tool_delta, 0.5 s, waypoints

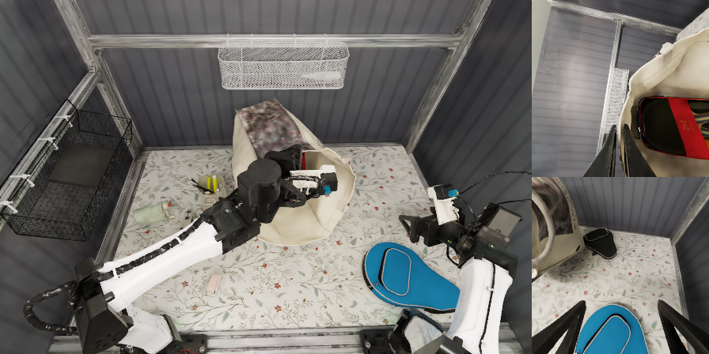R 409 646 410, -25 51 83, 96 1 28, 94. L 70 456 461, 44 2 90, 16 98 -10, 8. Camera 865, 0 77 64, 100 0 0

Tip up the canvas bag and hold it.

R500500500500500500501 L507514511496503503492
